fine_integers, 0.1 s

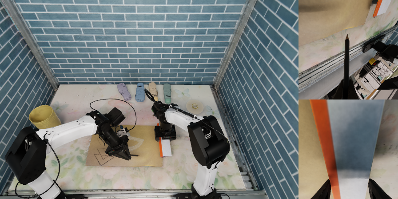R 286 -168 48, -1 -1 -100, 4 -100 1, 58. L 160 9 128, -41 -58 -71, 8 -80 60, 6. Camera -140 -72 862, 66 -2 -75, -2 -100 1
28623,-16841,4817,31344,657,-193,5821,16049,938,12781,24292,-765,-5532,647

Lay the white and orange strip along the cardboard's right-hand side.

27758,-12938,4763,31265,-261,-184,5384,16047,938,12779,24293,-766,-5532,0
